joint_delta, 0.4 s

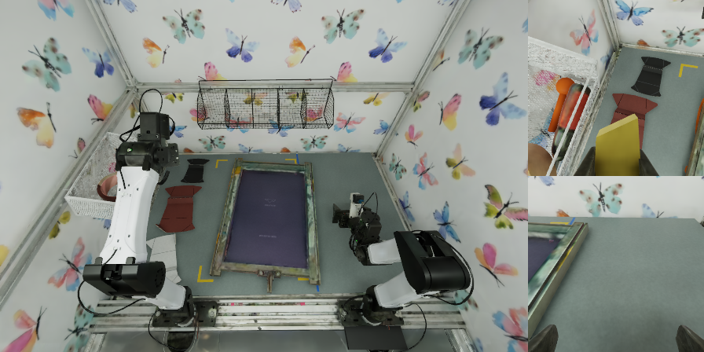R joints 2 90 14 57 0 0, 359 -291 90, 94 3 -33, 3 -100 0, 94. L joints 0 89 110 -67 -22 -5, 376 367 371, 64 39 -66, 33 -92 -22, 30. Camera -112 48 870, 63 0 -78, -1 -100 0

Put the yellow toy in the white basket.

L650596695456558730470
